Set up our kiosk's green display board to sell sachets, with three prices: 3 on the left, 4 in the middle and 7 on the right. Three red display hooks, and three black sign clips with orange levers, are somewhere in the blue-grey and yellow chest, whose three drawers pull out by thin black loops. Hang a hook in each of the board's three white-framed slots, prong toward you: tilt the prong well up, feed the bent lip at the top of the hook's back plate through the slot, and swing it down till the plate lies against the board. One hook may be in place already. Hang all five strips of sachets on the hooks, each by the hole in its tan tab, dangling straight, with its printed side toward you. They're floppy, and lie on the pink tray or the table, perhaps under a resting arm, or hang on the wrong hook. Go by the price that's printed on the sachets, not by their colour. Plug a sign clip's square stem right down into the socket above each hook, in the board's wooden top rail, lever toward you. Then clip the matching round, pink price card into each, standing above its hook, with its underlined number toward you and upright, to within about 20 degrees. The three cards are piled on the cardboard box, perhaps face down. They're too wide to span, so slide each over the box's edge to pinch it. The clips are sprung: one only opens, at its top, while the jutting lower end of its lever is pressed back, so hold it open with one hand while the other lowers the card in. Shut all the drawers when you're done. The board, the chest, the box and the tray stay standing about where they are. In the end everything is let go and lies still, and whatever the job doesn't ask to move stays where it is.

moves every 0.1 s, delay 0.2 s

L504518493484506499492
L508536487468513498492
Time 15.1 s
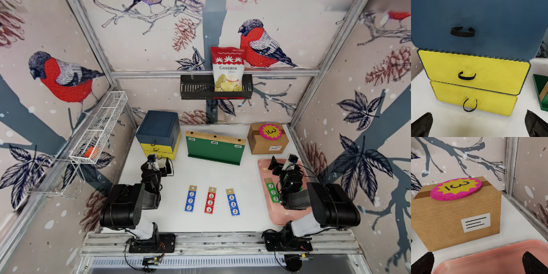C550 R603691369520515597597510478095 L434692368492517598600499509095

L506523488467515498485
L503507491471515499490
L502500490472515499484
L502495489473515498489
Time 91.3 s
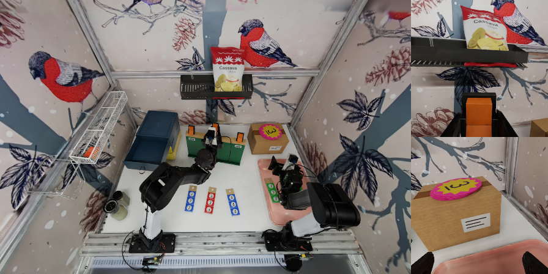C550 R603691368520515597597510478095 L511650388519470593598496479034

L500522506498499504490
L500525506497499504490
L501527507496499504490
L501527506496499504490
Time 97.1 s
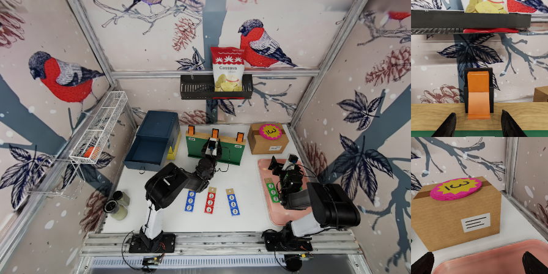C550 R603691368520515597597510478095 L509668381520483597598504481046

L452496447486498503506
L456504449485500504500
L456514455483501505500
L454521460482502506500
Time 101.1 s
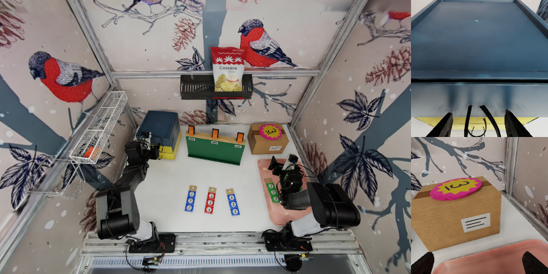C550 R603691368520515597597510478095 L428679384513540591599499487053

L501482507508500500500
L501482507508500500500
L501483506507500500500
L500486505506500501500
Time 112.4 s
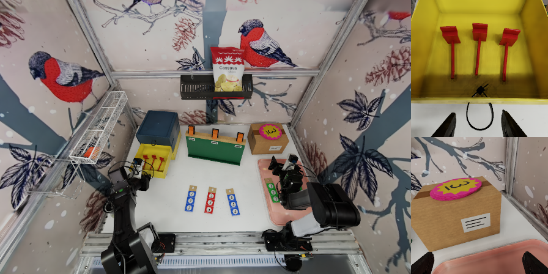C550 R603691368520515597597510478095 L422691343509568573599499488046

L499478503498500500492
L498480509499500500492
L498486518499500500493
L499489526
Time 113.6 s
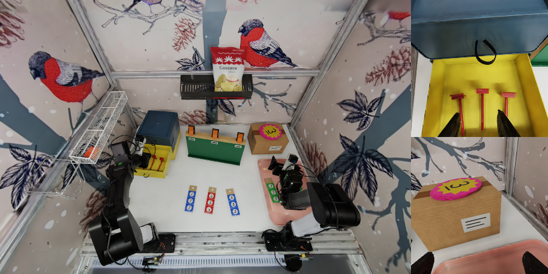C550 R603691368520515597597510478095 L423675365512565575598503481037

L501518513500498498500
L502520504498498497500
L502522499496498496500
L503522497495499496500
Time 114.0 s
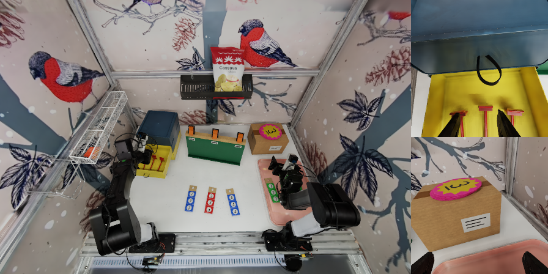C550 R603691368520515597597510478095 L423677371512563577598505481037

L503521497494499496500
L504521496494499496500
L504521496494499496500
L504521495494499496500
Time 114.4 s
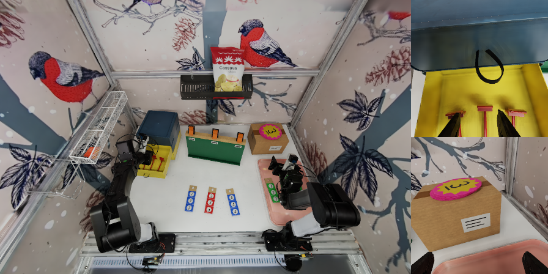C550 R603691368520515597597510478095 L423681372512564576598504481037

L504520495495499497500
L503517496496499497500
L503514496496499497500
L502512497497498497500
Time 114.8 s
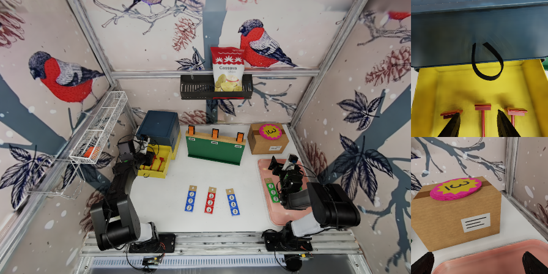C550 R603691368520515597597510478095 L424683371513566574598503480037

L502512497497498497500
L501512497496498497500
L501510497496499497500
L500507497498499498500
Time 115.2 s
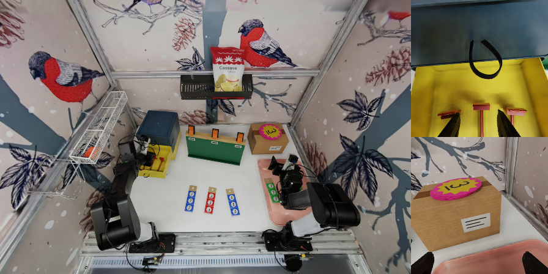C550 R603691368520515597597510478095 L424684371513566574598502480037

L501503497
L501502497
L500498499
L500497500
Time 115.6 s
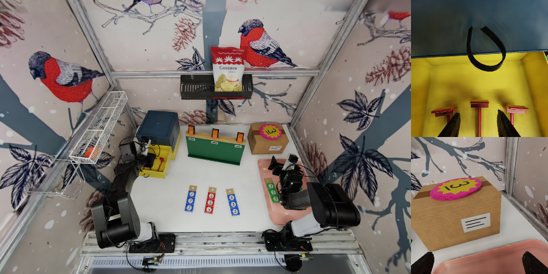C550 R603691368520515597597510478095 L425687371514568572598500481037

L500497500
L500497500
L500498500
L501497500
L501498500
L500498500
L500498500
L501498500
L501498500
L500498500
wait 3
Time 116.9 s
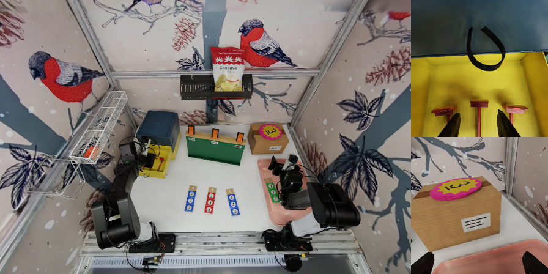C550 R603691368520515597597510478095 L425687371514567572598500481037

L500502505502500501500
L498504509504500501500
L498510512504500501500
L498516512
L499517510
L500518507499499500500
L501516505498499500500
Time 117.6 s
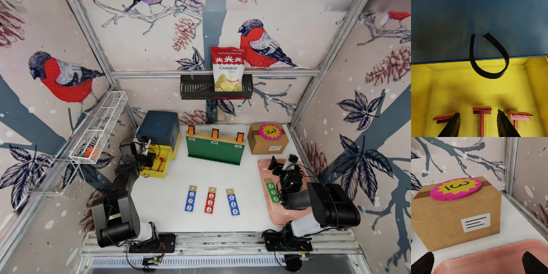C550 R603691368520515597597510478095 L424688373513565575598502481037

L500517503
L499519502496499499500
L499521501495498499500
L499520501495498499500
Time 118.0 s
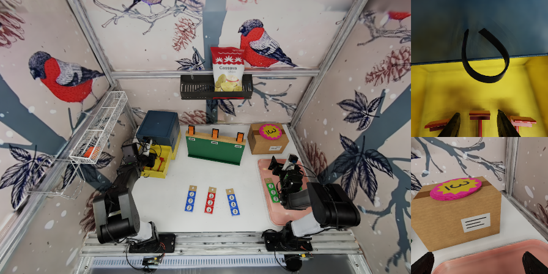C550 R603691368520515597597510478095 L425690374514565575598502480037

L499518501496499499500
L499515501497498500500
L498513501497498500500
L498512501
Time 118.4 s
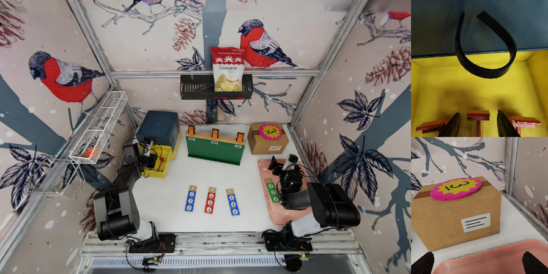C550 R603691368520515597597510478095 L425692374515566573598500480037

L497511501
L497511501
L498510501
L499506500
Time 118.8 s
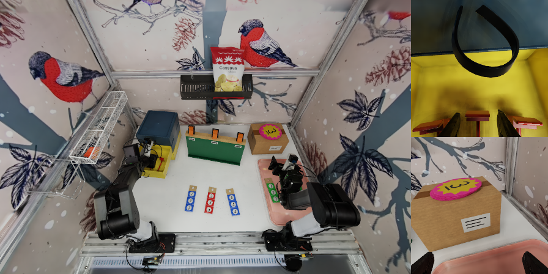C550 R603691368520515597597510478095 L425694374515567573598500480037

L499502500
hold
hold
L500500500500500500479
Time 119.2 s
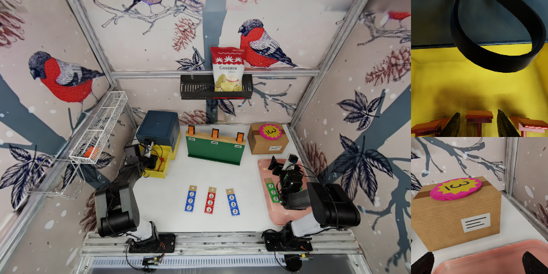C550 R603691368520515597597510478095 L425695374514568572598500482037

L500500500500500500479
L500500500500500500489
L500500500500501500493
L500500500500501500493
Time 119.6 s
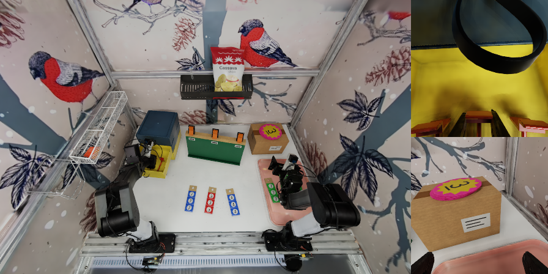C550 R603691368520515597597510478095 L425695374514568572598500482024

L500500500500501500493
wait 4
L503495485495501498490
L505490471489502496490
L505475463488502496490
L503461462490501497490
L501452461491501500490
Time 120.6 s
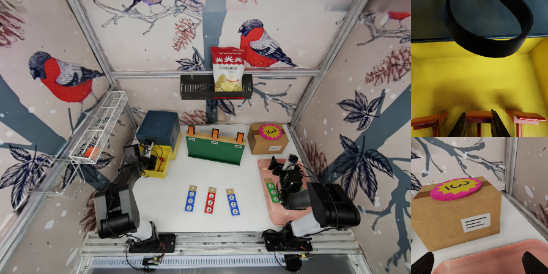C550 R603691368520515597597510478095 L426695371516571568598497481024

L501452457489502502490
L513468439477506506490
L525484421466509510490
L535493409459511513490
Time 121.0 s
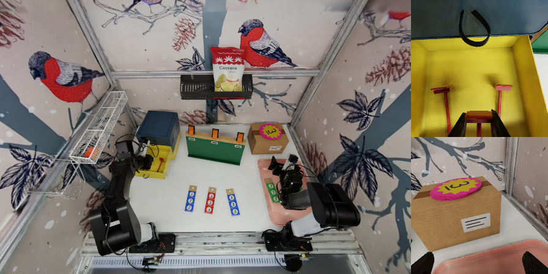C550 R603691368520515597597510478095 L426680361516577562598496479024

L539491406458512514490
L535487420464513517490
L531485434470513519490
L529504464476517523490
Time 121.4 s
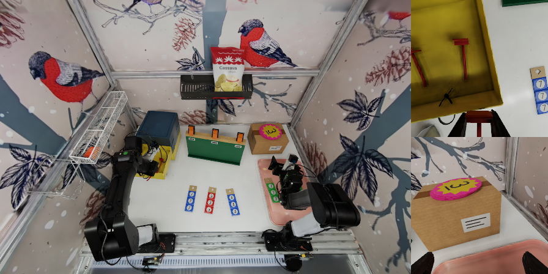C550 R603691368520515597597510478095 L438677343514594532594498466024

L527525489478520526490
L524549503475523529490
L522558509474525530490
L523557513477524527490
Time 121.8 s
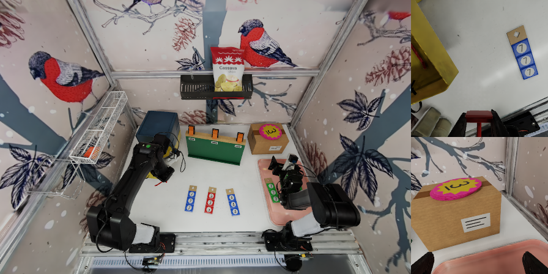C550 R603691368520515597597510478095 L453681334500600506581504442024

L525553517481524523490
L520547516489517515490
L514544513495510509490
L502531505498504505490
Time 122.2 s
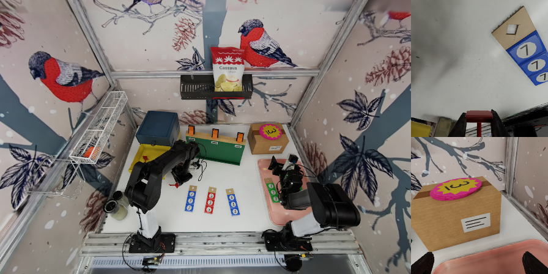C550 R603691368520515597597510478095 L465704338474595482562502421024

L496524501499502504490
L490517492497501505490
L487513486494501507490
L487507487494501507490
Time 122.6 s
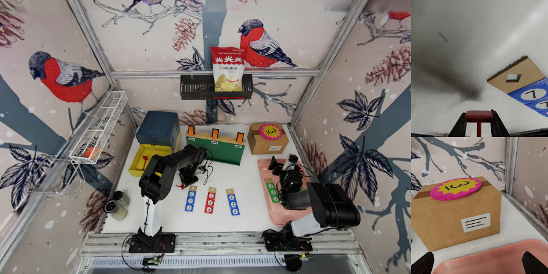C550 R603691368520515597597510478095 L469716341470594481557502418024

L489501490495501506490
L489499491496501506490
L489500491496501506490
L489500491496501506490
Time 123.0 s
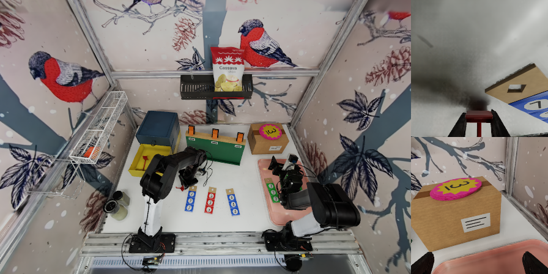C550 R603691368520515597597510478095 L469719340469593480557501418024

L489500491496501506490
L490499491496501505490
L492499492496501504490
L495499494497500503490
L497499496
L499499498
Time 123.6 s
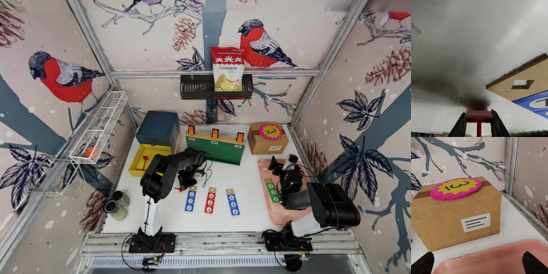C550 R603691368520515597597510478095 L466719339465591479556502417024

hold
hold
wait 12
L501499501500500500516
L501499501500500500516
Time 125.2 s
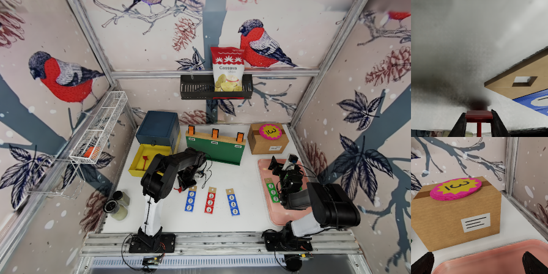C550 R603691368520515597597510478095 L466719338464590477556501417024

L501499501500500500513
L501499502
L501499502
L501500502
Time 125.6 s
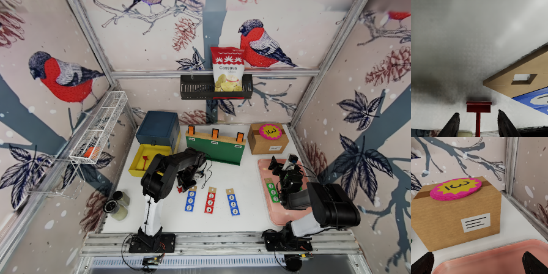C550 R603691368520515597597510478095 L466719338464590477556501417039

hold
hold
L502487498498500499500
L504473496496501499500
L509463502503502489496
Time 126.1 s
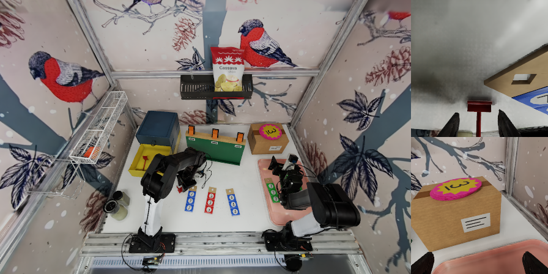C550 R603691368520515597597510478095 L466718338464590477556501417039

L513459508510504480500
L511457510520505468489
L508457513528506460491
L500472509528505462494
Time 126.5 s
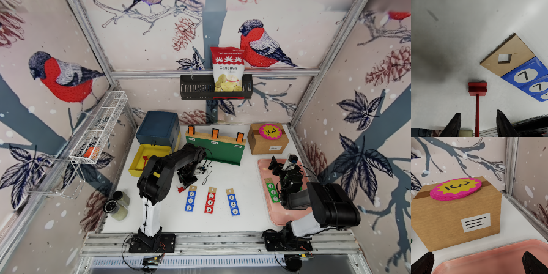C550 R603691368520515597597510478095 L469709339473594481555498416034

L499486509528505465500
L493502499519502476500
L486510489511499485500
L492506495508499491500
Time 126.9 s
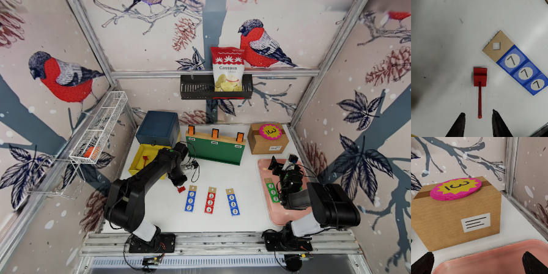C550 R603691368520515597597510478095 L464701337506600503556499417027

L499501503507501494500
L505498509507502495500
L505498509507502496500
L504498508506501497500
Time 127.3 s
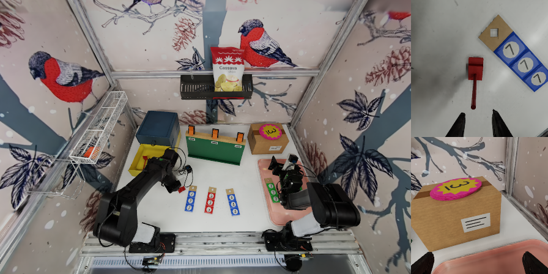C550 R603691368520515597597510478095 L460703333513599506558497418027

L503498507506501497500
L502498506505501498500
L502498504503501498500
L501499503
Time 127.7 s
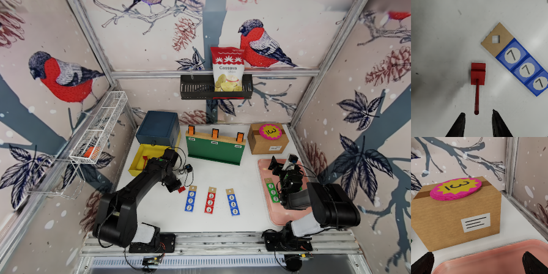C550 R603691368520515597597510478095 L461703334515598509557499418027

hold
hold
hold
hold
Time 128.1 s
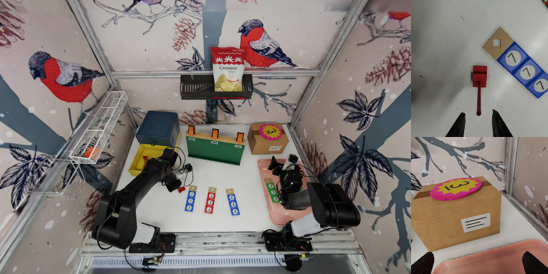C550 R603691368520515597597510478095 L461702335517598511556500417027

L502506505502502500500
L503511510505505499500
L504513511505506499500
L503515507502504500500
L502514504
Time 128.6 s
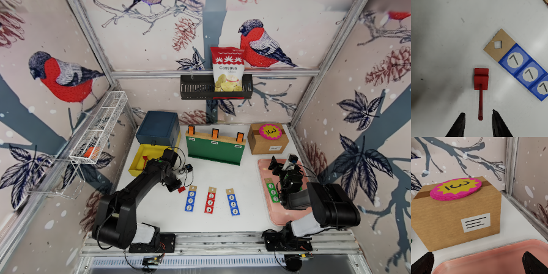C550 R603691368520515597597510478095 L462704336517598513554502416027

L501514499498501501500
L501513497497500501500
L501512497497500501500
L501513496496500501500
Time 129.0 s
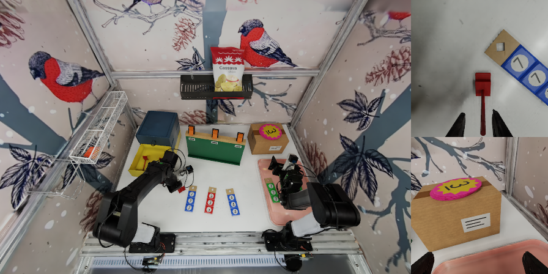C550 R603691368520515597597510478095 L462707336518597514552502415027

L501513495496500501500
L501511496496500501500
L501508497
L501506498
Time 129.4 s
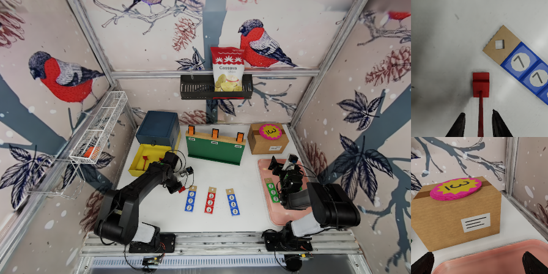C550 R603691368520515597597510478095 L462710335517598512552501415027

L501505498
L501505498
L501504498
L500503499
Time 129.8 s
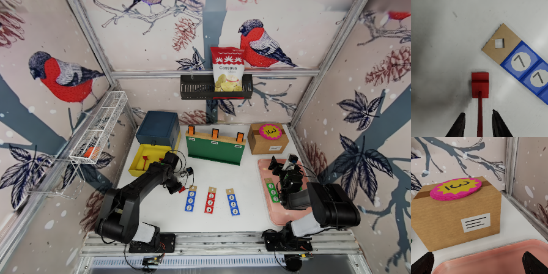C550 R603691368520515597597510478095 L462710335517598511552500415027

hold
hold
L501500499500499500474
L501500499500499500474
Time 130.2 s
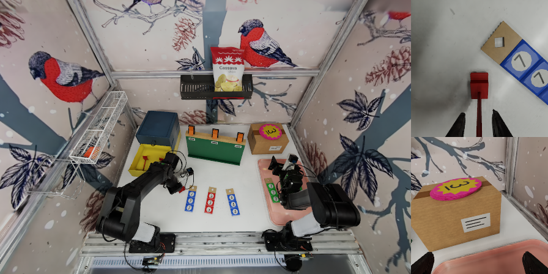C550 R603691368520515597597510478095 L462711335517598510552500415027

L500500499500500500490
hold
hold
hold
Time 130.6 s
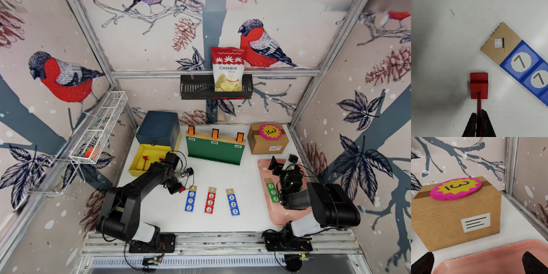C550 R603691368520515597597510478095 L462711335517598510553500415005

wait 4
L497486492497497501496
L494472485493494501496
L499454507502483496496
L507440536514472491496
L515433562526461485496
L519432575532453480496
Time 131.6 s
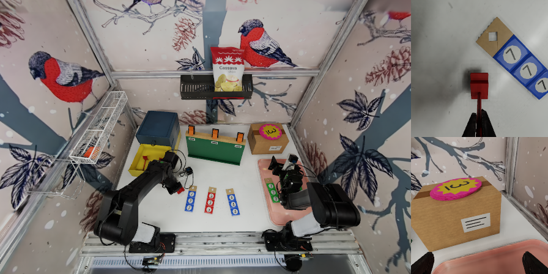C550 R603691368520515597597510478095 L461705334517598509558498419005

L518434576534451479496
L517432575535452479496
L515435566532458481496
L513437559530463484496
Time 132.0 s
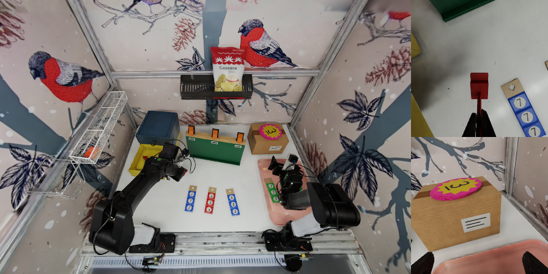C550 R603691368520515597597510478095 L467691350520590539585503448005

L513449545523476489496
L513462533517486493496
L508474524511492496496
L504480518508494498496
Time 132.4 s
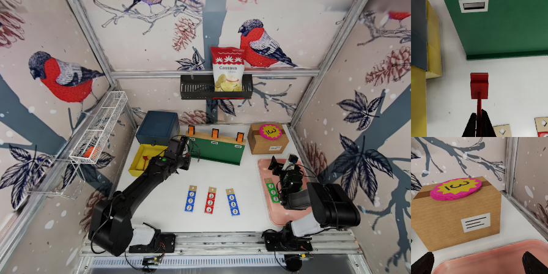C550 R603691368520515597597510478095 L472680362516577562597500474005

L501480516508495498496
L501479516508496498496
L501479515508497498496
L501479515508497498496
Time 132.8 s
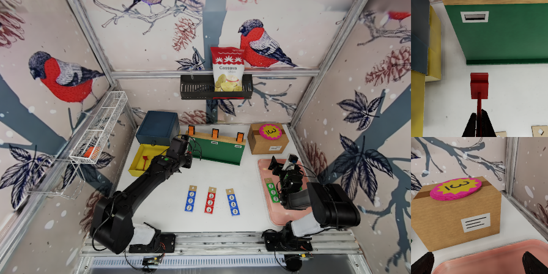C550 R603691368520515597597510478095 L473680363515576563597500477005

L501481514507497499496
L500488509505498499496
L500496505
hold
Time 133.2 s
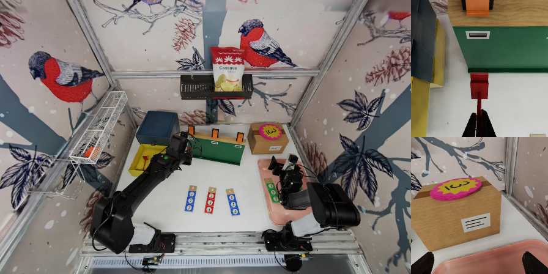C550 R603691368520515597597510478095 L474675366515572568598500479005

L500503499
L500503498
L500503498
L500502498
